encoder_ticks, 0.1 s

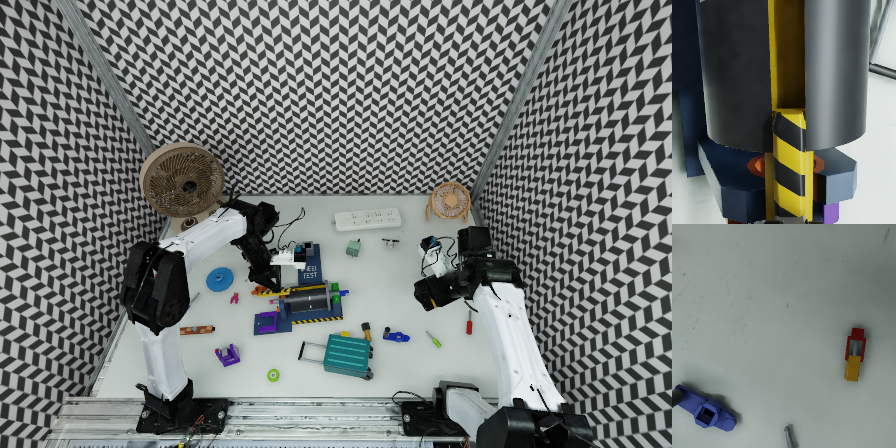R joints -6 64 59 -62 -14 -28, 250 -288 184, 38 19 -91, 42 -91 -1, 92. L joints -23 115 93 -78 24 61, 288 110 117, -31 -31 -90, -93 -9 35, 10. Camera -114 -60 871, 64 1 -77, 1 -100 -1
1980,2776,2719,1340,1894,1731,92,1787,3353,3103,1159,2316,2739,10

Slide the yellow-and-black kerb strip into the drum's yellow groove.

1980,2776,2719,1340,1894,1731,92,1779,3365,3115,1166,2326,2725,0
